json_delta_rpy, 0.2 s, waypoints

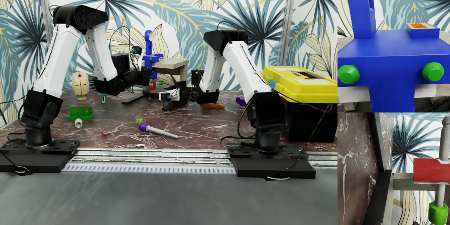R 505 -15 49, 57 81 -11, 11 5 99, 26. L 456 59 149, 90 -43 4, -43 -90 -3, 26. Camera -658 -73 354, 95 4 -32, 4 -100 0

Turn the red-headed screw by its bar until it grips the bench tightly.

{"right": {"position": {"x": 1.9, "y": -2.9, "z": 34.5}, "rotation": {"roll": 2.2, "pitch": -5.2, "yaw": 0.4}}, "left": {"position": {"x": 2.7, "y": 0.9, "z": -1.0}, "rotation": {"roll": -1.1, "pitch": 0.9, "yaw": 0.5}, "grip": 0.00}}
